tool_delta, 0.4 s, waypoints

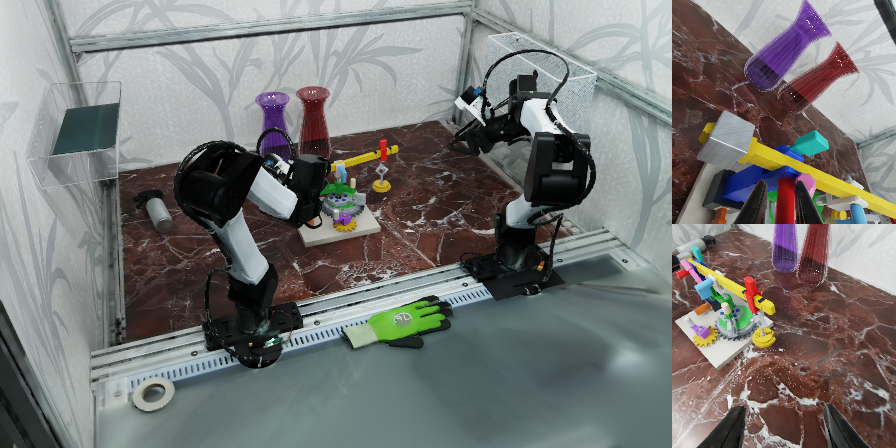R 293 640 1198, -76 50 42, 48 0 88, 52. L -87 707 1132, -15 25 96, 66 -69 28, 20. Camera 861, 0 60 80, 100 0 0

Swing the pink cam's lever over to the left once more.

R500500500500500500501 L523513477494491518499
